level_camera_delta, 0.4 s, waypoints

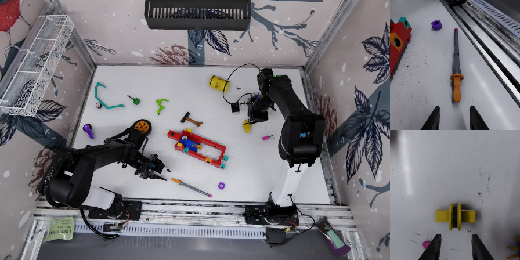R 234 831 477, -19 98 0, 2 1 100, 36. L -125 866 239, 80 54 -28, -40 11 -91, 33. Camera 908, -1 89 45, 100 1 0

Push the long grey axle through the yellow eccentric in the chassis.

R495529499501500505501 L525521489494499503498
